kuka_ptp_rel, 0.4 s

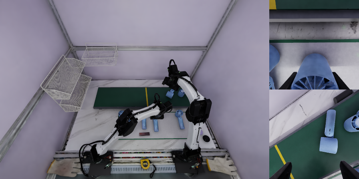R joints 9 119 117 -63 10 39, 494 -246 187, 43 -10 -90, -49 -86 -14, 84. L joints -60 140 123 -65 -12 -59, 286 -119 40, 25 -2 -97, -2 -100 1, 53. Camera -118 64 894, 63 -1 -78, -1 -100 1

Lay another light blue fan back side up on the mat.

R: PTP_REL {A1 -0.82, A2 2.34, A3 0.71, A4 -0.67, A5 0.21, A6 1.39}
R: GRIP(84.6)
L: PTP_REL {A1 -0.03, A2 -0.46, A3 -1.43, A4 0.89, A5 -0.09, A6 0.02}
L: GRIP(39.1)
